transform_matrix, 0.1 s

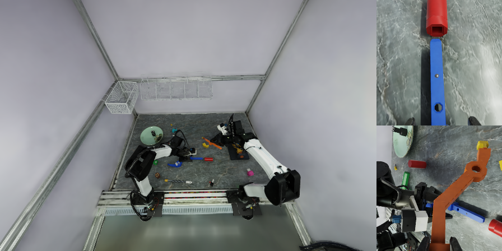R 297 -124 204, 28 72 -63, 7 -67 -74, 18. L 255 24 34, -5 -72 -69, -100 7 0, 41. Camera -108 38 889, 62 0 -78, -2 -100 -1
right matrix: 0.956 0.072 0.284 0.297 -0.164 -0.674 0.721 -0.124 0.243 -0.736 -0.632 0.204; gripper: 0.018
left matrix: -0.051 -0.997 -0.054 0.255 -0.691 0.075 -0.719 0.024 0.721 0.001 -0.693 0.034; gripper: 0.041

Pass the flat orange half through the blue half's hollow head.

right matrix: 0.956 0.070 0.284 0.297 -0.165 -0.673 0.721 -0.124 0.242 -0.737 -0.632 0.204; gripper: 0.000
left matrix: -0.034 -0.999 -0.036 0.255 -0.705 0.049 -0.708 0.027 0.709 0.001 -0.705 0.029
